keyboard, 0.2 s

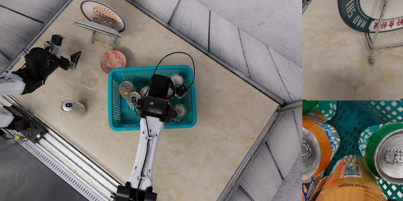R 45 823 122, 20 97 13, 61 -2 -80, 66. L -360 875 395, 41 48 77, 87 6 -50, 88. Camera 960, 0 98 18, 100 0 0

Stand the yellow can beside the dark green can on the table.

R> a2 r47 s9 i1 q3 x15
